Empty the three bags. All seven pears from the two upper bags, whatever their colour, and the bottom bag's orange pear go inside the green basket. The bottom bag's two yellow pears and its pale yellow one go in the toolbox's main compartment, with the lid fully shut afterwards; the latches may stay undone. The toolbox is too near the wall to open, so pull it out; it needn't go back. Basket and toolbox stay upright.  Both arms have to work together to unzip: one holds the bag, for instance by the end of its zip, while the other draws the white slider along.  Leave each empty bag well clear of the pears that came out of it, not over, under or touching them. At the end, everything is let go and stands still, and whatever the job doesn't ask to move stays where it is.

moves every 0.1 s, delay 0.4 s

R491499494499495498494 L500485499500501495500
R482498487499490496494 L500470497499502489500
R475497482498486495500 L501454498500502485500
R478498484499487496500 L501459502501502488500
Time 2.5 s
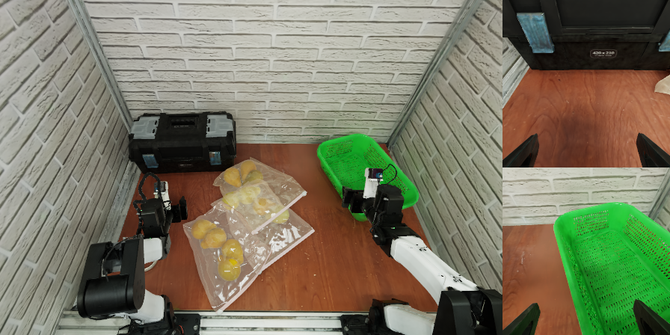C552 R589686371500544590600503499092 L427706373492543590600501508092

R476500483497486495494 L505466499498503486500
R474504481496485494494 L506474493494504483500
R470503478496483494500 L504467492495504481500
R466501474496480493494 L507455491498504478500
R463502471495477492494 L512454489497505476500
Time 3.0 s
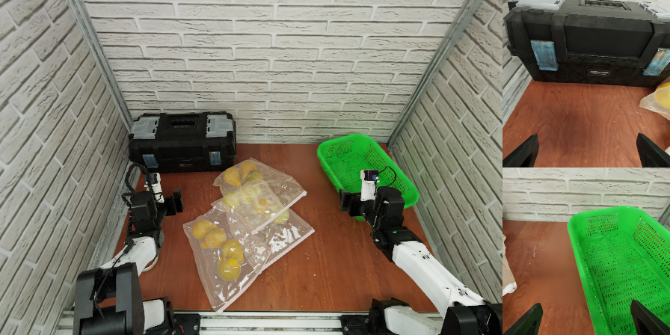C552 R584684368493544590600500508085 L426693372497541591599491507092

R470503476496481493500 L513469489496505480500
R469502475496481492494 L516475486496505478492
R466499474496479492494 L518479483496505476492
R471497479497482493500 L515480485497504480500
R470493478498481494494 L516473485499505480494
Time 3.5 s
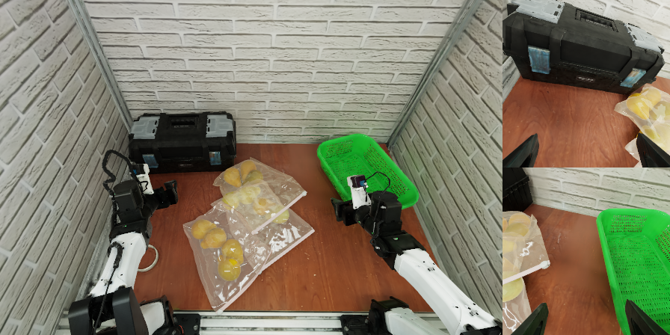C552 R572683360477548585595493529076 L427679370509543590595470505092

R468492476498480493494 L519470484500505478494
R471491479499483494500 L516474486501504482500
R470491477499482494494 L517472485501504480494
R469494475499481493494 L518470484500505478495
R474494479499483495500 L514473487500504482500
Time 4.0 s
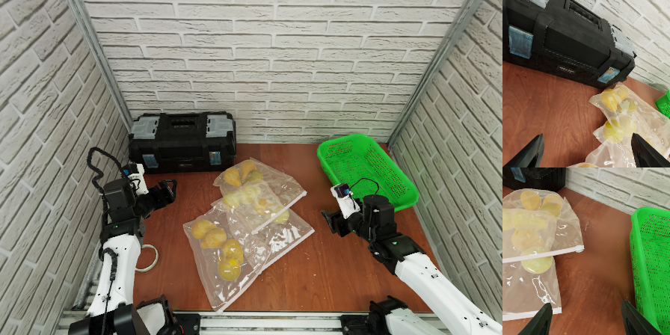C552 R562685352464555575586488550066 L432674364523544587585448504080

R472494477499482494494 L517470485501504481494
R470495475499481494494 L519469483501505479494
R472495477499483495500 L515472485501504482500
R473499477498482494495 L516472484500504480494
R472500475497482493495 L517472483499505478494
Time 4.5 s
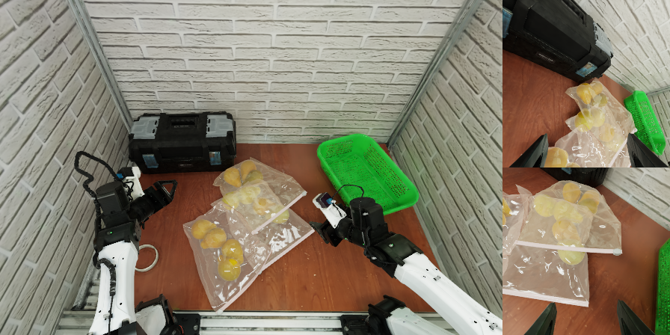C552 R550684343452560564571483569058 L437668359536539585571430503072

R474499478498483494500 L515474485500504481500
R472499476498482494495 L516473483500504480495
R471501474498481494495 L518473482500505479495
R474501476498483495500 L515477485500504482500
R473502475498483494495 L515478484500504481494
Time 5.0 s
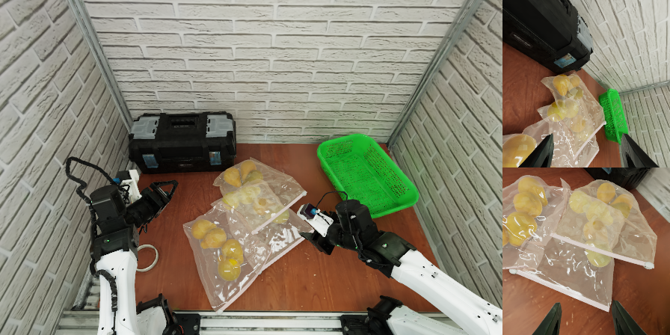C552 R539685334444566550552480583049 L442661353546530583553415502063

R472502474498482494495 L515478483499505479494
R474501477498483495500 L513480485500504481500
R474503475498483495500 L509484490501503488500
R472504473498482494500 L505489496501502493500
R473503474498483495500 L503493498501502497500
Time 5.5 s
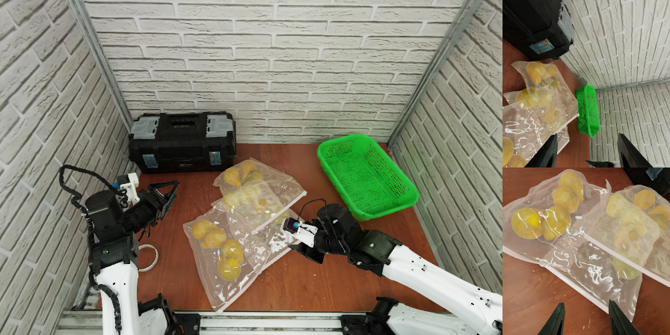C552 R528687325440572536531480593042 L448653348555520581532405502054

R473504474498482495492 L502494499502502498500
R473506472498481495492 L502494499502502499500
R474505473498482495495 L502494499503502500500
R473506471497481495495 L501496499
R472506470497481494500 L500497499
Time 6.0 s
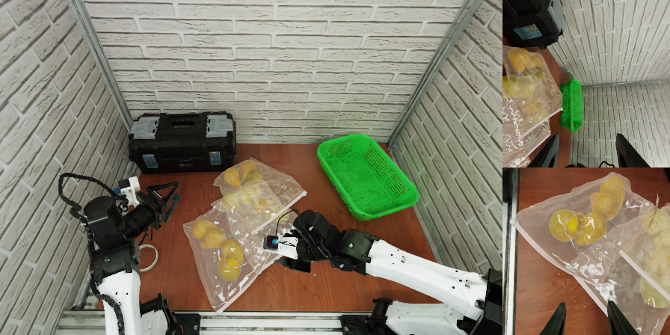C552 R517691316440577520509481598039 L450650345558514580519402503053

R475505473497482495500
R474507470497481494500
R474508469496480494500
R476507471496482494500
R475509470496481494491
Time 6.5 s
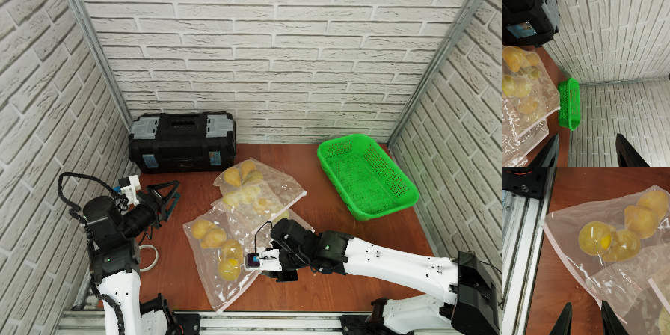C552 R506694307443582506486483598029 L451648344560512579519402500053

R476510469496480493491
R478509471496482494500
R478515473495481493500
R479519476495481493500
R478520479495481493500
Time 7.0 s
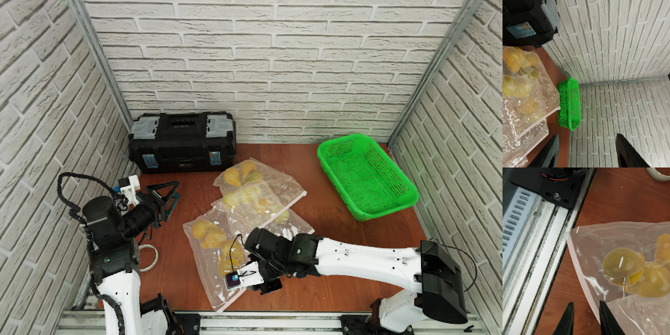C552 R495698298449586492464487593022 L451648344560511579519402500053

R483520480496483493500
R488516483496485494500
R491512485496487495500
R493511487496489496500
R496510487496491496500
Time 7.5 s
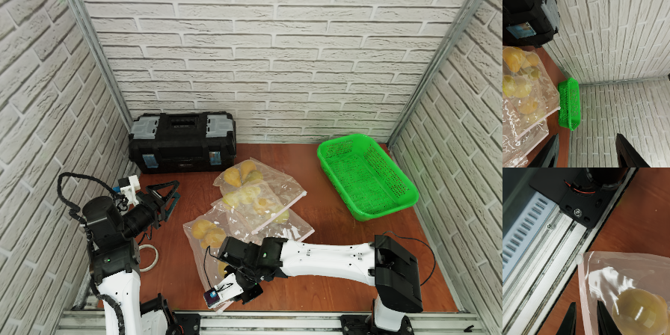C552 R484706292458589481446493584020 L450648344560511579519402500053

R498509487496492496500
R498508487496492496500
R497507488496493496500
R497508488496493496500
R499507488496494495500
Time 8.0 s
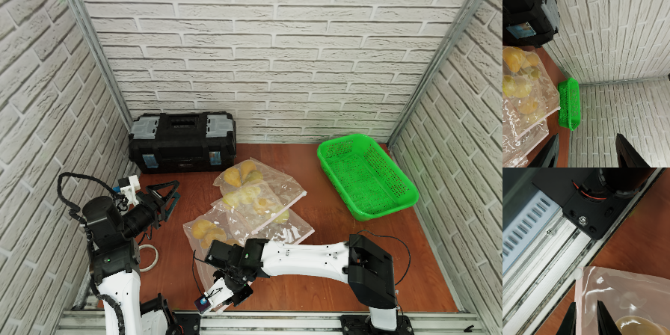C552 R479710290463590476437495577020 L450648344560511579519402500053

R502506488496494496500
R504504488496495496500
R505502489496496496500
R504502489496497497500
R504502490496497497500
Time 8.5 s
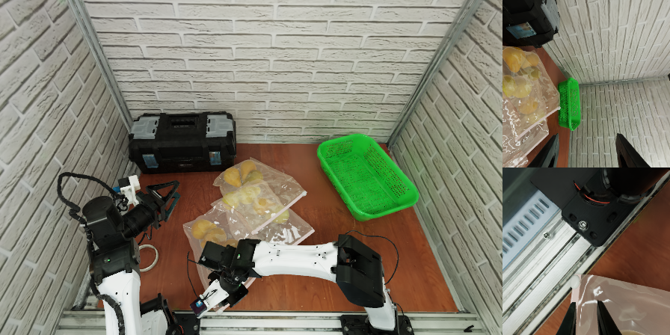C552 R476713290466590474433496574020 L450648344560511579519402500053

R504503491497498497500
R503502494498498498500
R502501497
hold
hold
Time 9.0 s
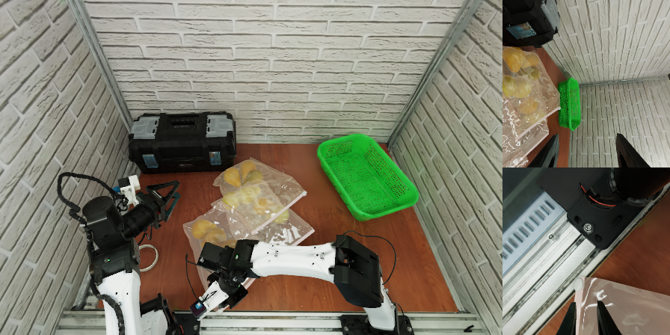C552 R476713288468590471431499572020 L450648344560511579519402500053

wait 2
R499510498
R498518496
R499525494
R502528493
R502523495
R500518498
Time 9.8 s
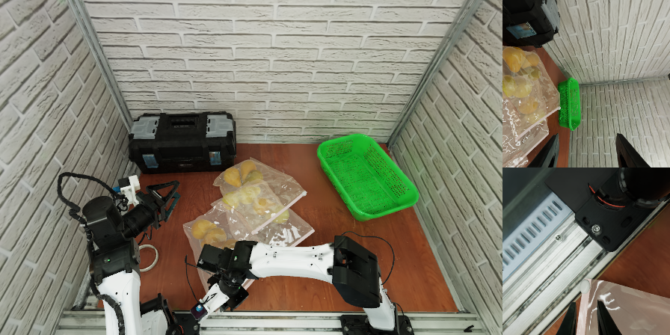C552 R477714287469590469430500571020 L450649344560512579519402500053

R499515500
R501515500
R503517499
R503517499500502498500
R503517499500502498500
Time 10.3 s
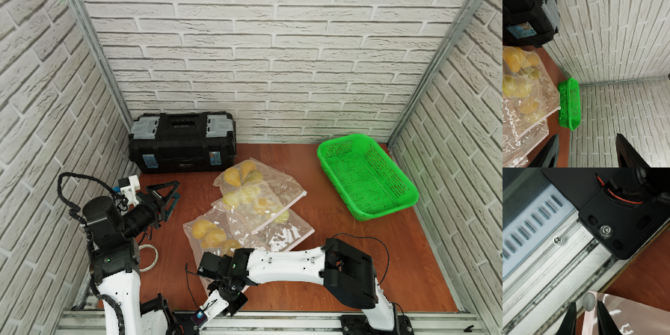C552 R476720285470590469428500570020 L450649344560512579519402500053

R503515500500503498500
R504512500500503498500
R504511501500503498500
R505511500500502498500
R506511501500502497500
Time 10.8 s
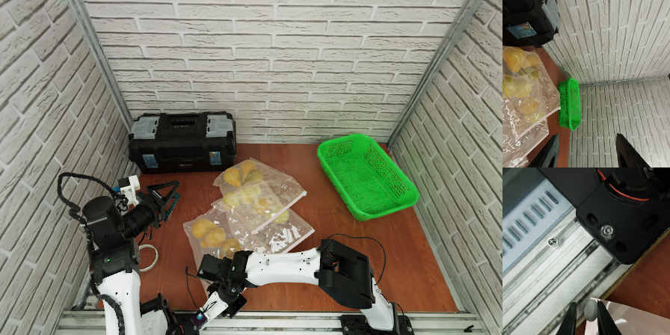C552 R476724284469590469428500570020 L450649344560512579519402500053

R507511500500502497480
R507510500500502497480
R508510500500502496491
R509509500500501496491
R509509500500501496491
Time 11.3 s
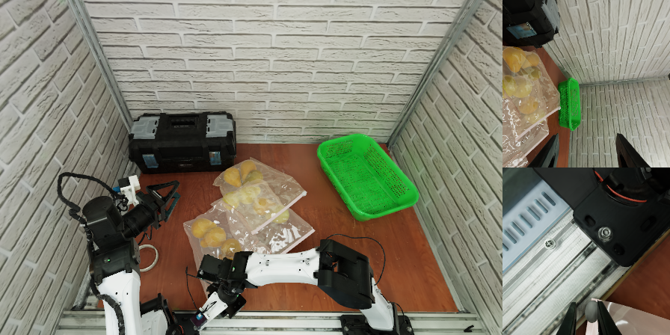C552 R475724284468589469429499570015 L450649344560512580519402500053

R509509500500501496491
R509509500500501496491
R509509500500501496491
R509509500500501496491
R509509500500500496491
R509509500500500496491
R509509500500500496491
R509509500500500496491
R509509500500500496491
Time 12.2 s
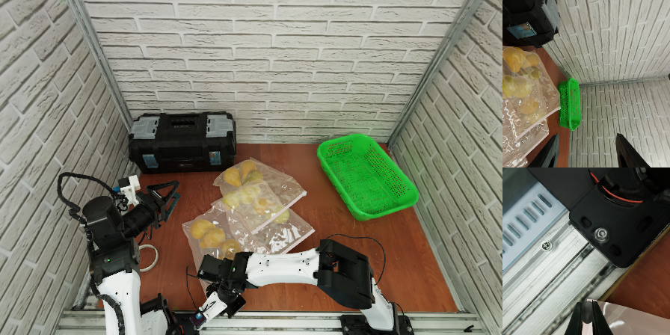C552 R474724285467589469430499571010 L450649344560512580519402500053

R509509500500500496491
R509509500500500496491
R509509500500500496491
R509509500500500496491
R508507500500496496491
R506504500501492496491
R504501501501488497491
R502499501500486497491
R505481502500489498491
R508463504500492498491
R510446505500495499491
R508432506500497501491
R505421508501498504491
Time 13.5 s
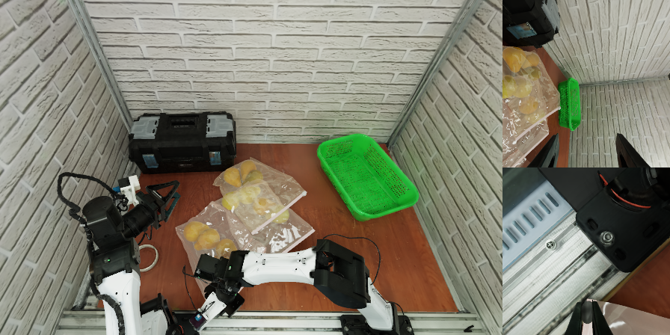C552 R474724284471590467424500565010 L450649344560512580519402500053

R505414508501499506491
R503429507502499507491
R504449505501498506491
R504467503501498505491
R502474504501499505491
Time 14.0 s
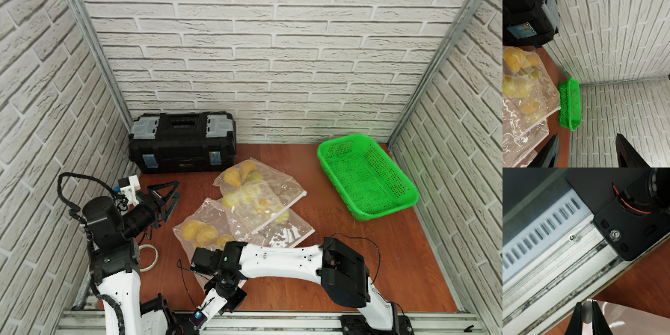C552 R477713284479591464421506562010 L450649344560512580519402500053

R498474505501499507491
R496474505502499508491
R495475505502499508491
R495478503502499507491
R496486501501499505491
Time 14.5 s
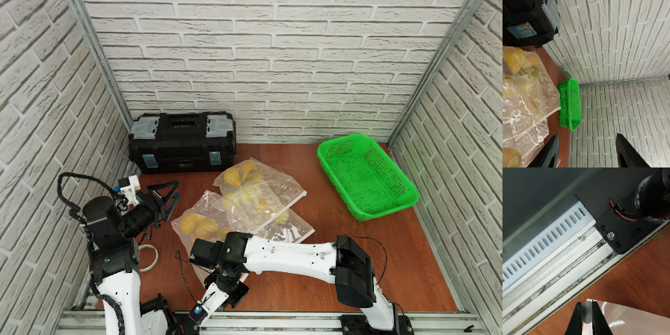C552 R479704285480591464421507561010 L450649344560512580519402500053

R498496500
R500504500
R500505500
R500505500
R500505500
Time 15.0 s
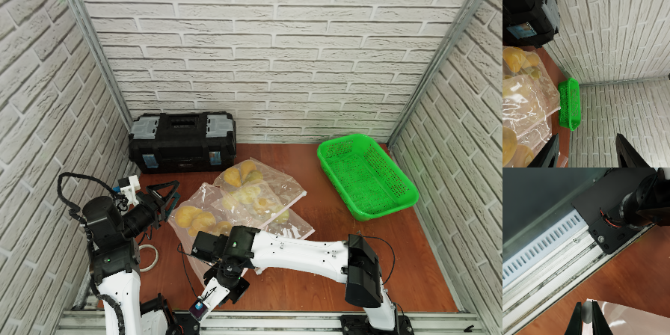C552 R478696286474590465420500560010 L450649344560512580519402500053

R500505500
R500505500
R501505500
R501505500
R501505500
R504498507499507502491
R506491514498514506491
R508482521498520510491
R504466525499524516491
R497457525501524521491
R495459524501524521491
R495464524500524520491 L510506492500507500500
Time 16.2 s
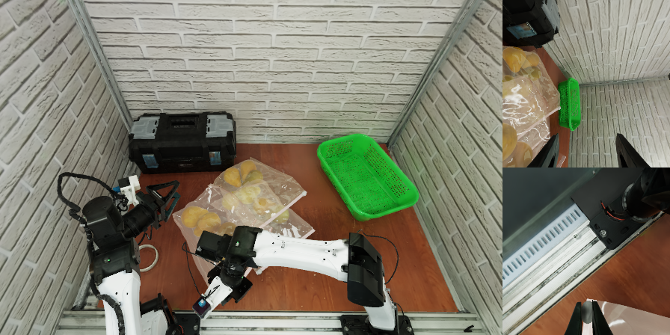C552 R481699288473590465424503565010 L450649344560512580519402500053

R496467526499525518491 L520513484500514500500
R497467527499526518491 L529519477499520500500
R497464529500526519491 L535520473500524500500
R498463530502526519491 L538518470501526500500
R498462531502527519491 L538518469501527500500
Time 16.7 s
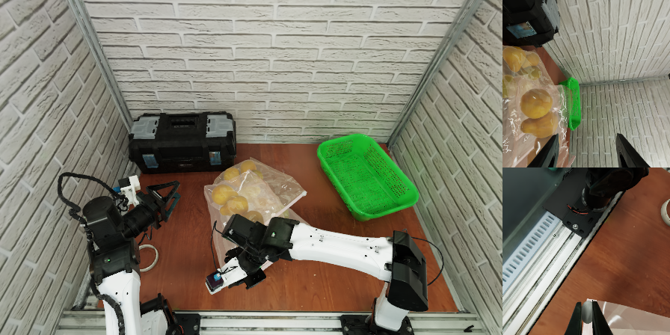C552 R485690297450583476447492584010 L451650344561512579519402500053

R499462532502527519491 L537518469501527499500
R500462533502527520491 L536518469502527499500
R498469527503521516491 L535519468501526499500
R495475520504514512491 L534519468501526499500
R493480513504509509491 L533519469501526499500
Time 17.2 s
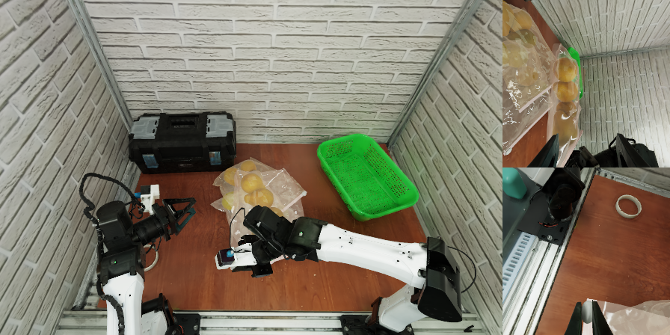C552 R488682305432573491475489596010 L462658336579513560519402496053

R495484510504506507491 L532520469501526498500
R496485508504505506491 L536514480501518498500
R497486507504504505491 L541508491501511498500
R497487506504503505491 L544502502502504498500
R498490504503502504491 L542492514505498498500
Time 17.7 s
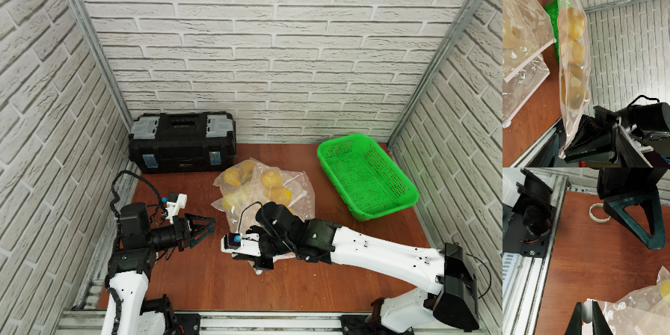C552 R489677310425566503493488599010 L475665325594513532517402490053

R499494502 L527489518505494498500
L512490517503493498460
L503491511502494498460
L501490506503497497475
R500502499 L501490504503498497476
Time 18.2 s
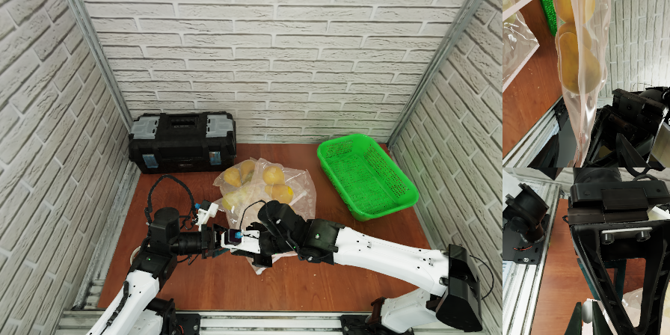C552 R488674312422562507497485599010 L492672320598514514516402489053

R500502499 L501490504503498498476
R515503500499499498491 L501491504503498498490
R530505500499500497491 L501491503503499498490
R529506497499499496491 L500492503503499499490
R536508496498499495491 L500495501
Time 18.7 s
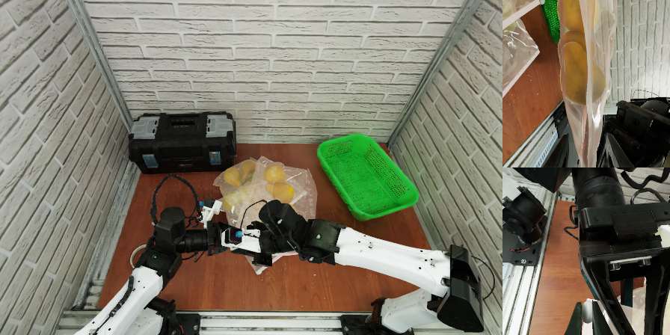C552 R488673313421561509499483599010 L494672323597514518516402490034

R539510496497498495491 L500497500
R533511496497498495491
R537511496497499495491
R540511496497499495491
R534512495496499495491
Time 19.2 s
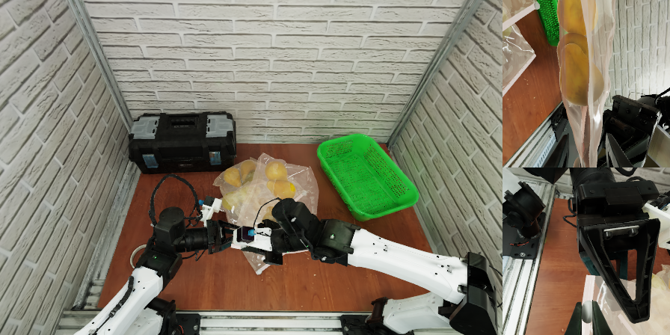C552 R496672314421560511499481598010 L495670323597512519514402489033

R538512495496499495491
R540513496496499496491 L500502499
R534513495496498496491 L500503499
R537512495496498499491 L500502499
R539511495496497503491 L500502499
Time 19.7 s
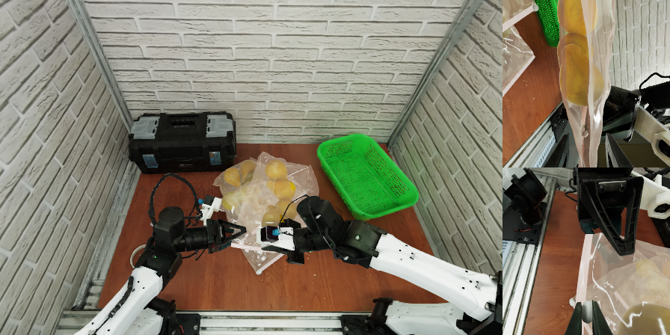C552 R508672315421560511499481598010 L495669324597512520514402488033

R532511494495497503491 L500502499
R532507494496496508491
R533504495496495513491
R526502493496495512491 L500500498
R524497492497494515491 L500500497
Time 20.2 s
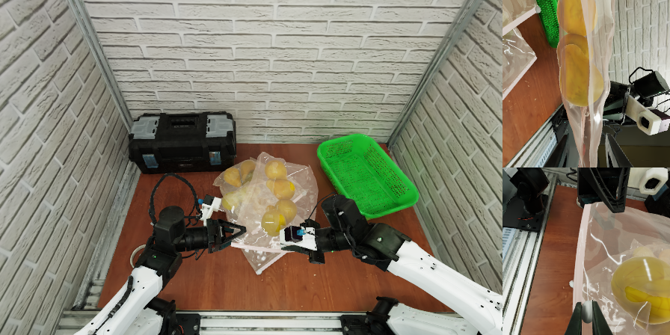C552 R522674315420558511500481598010 L495670324597513520515402488033

R520492493497493516491 L501500497
R521491493498492518491 L501500497
R512487492498492516491 L501500496
R508485491498492516491 L501501496
R507486490497492515491 L501502496
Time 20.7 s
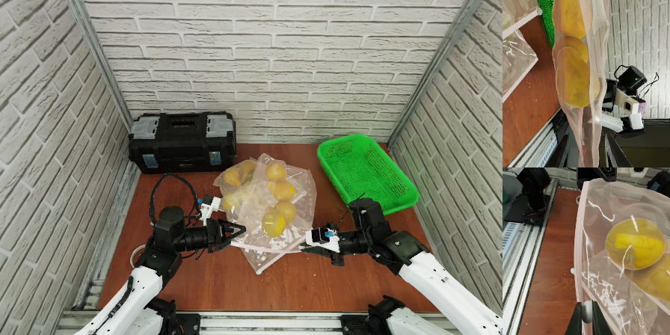C552 R536678316415551510501483598010 L494670324597513522516402488032

R507487490497493516491 L501502496498502500490
R506486489496493515491 L501503496498502500490
R504485490496493515491 L501503496
R504484490496494515491 L501503497
R505483492496495514491 L500503500
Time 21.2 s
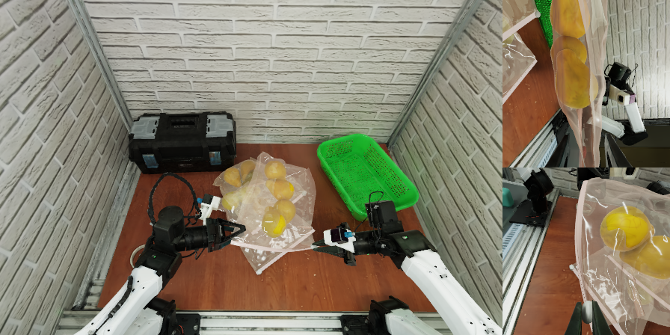C552 R543679317410543509501482598010 L494669325597512522515402487031

R506482493497497513491 L498503503
R505483494497498511491 L497504506499496501490
R503485494496500510491 L497504508499495501490
R502487496496500508491 L496504510499494501490
R501487497496501507491 L495504512499493501490
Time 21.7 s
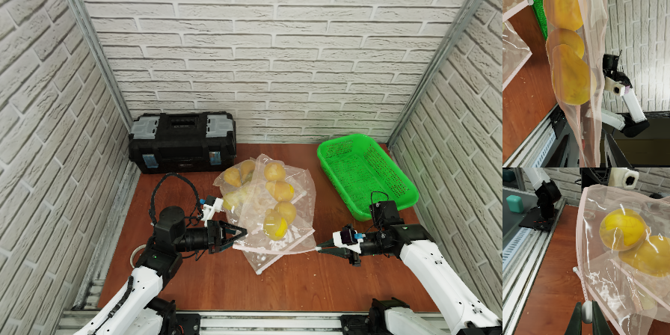C552 R546679316407535504497481598010 L495669322598511516513402486031

R501488498496501507491 L495505513499492501490
R501488498496501506491 L495504513499492501490
R501488498496501506491 L495504513499492501490
R501488499496501506491 L495504513499491501490
R501488499496501506491 L495504514499491502490
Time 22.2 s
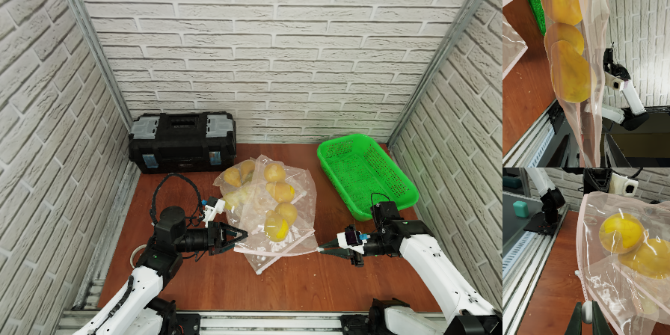C552 R547679315405532502495481598010 L496669320599511512512402486031

R501488499496501506491 L495505514499491502490
R501488499496502506491 L495505514499491502490
R501488499496502506491 L495505514499491502490
R500488499496502506491 L495505514499491502490
R500489499496502506491 L495505514499491502490
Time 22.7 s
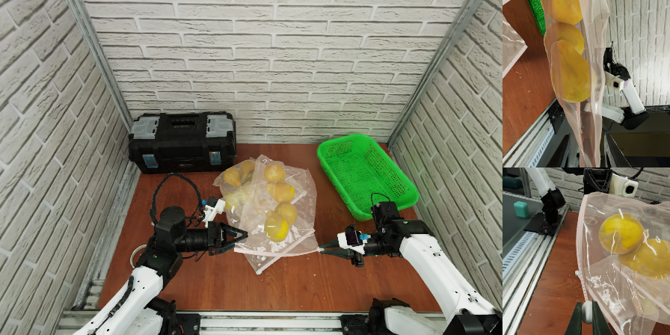C552 R547678315405532501495481598010 L496669320599510512512402486030

R500489499496501506491 L495504513499491501490
R500489499496501506491 L495504513499492501490
R500489499496501506491 L495505513499492502490
R500489499496502506491 L495505513499491502490
R500489499496502505491 L495505513499491502490
R500489499496502505491 L495505513499491502490
R500490499496501505491 L495505513499491502490
R500490499496501505491 L495505513499491502490
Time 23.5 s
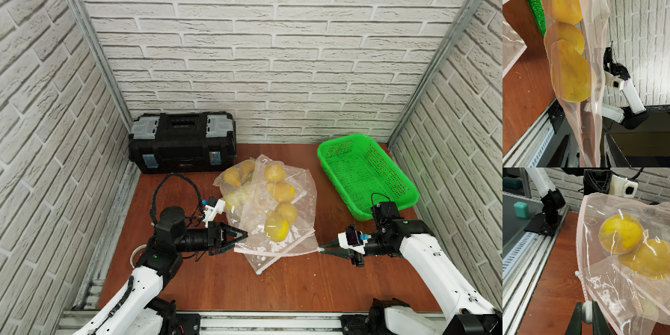C552 R547678315405531501495481598010 L496669320599510512512402486030

R500490499496501505491 L495505514499491502490
R500490499495501505491 L495505513499492502490
R500491499495501505491 L495505513499492502490
R500491499495501505491 L495505513499492502490
R500491499495502505491 L495505513499492502490
R500491499495502505491 L495505513499492502490
